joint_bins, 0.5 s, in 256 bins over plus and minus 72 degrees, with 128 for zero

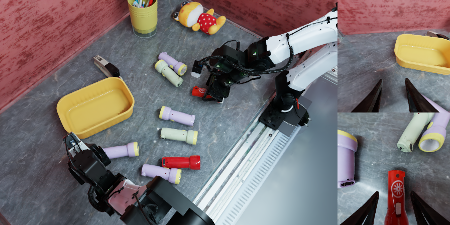R joints 34 67 28 -20 4 10, 230 -169 40, 46 21 -86, 39 -92 -1, 61. L joints 1 84 25 32 11 3, 380 276 85, 87 -17 -46, -18 -98 3, 42. Camera -27 365 862, 32 -40 -86, -77 -63 0

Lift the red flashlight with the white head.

127 145 133 129 127 128 171 118 150 178 68 183 161 48
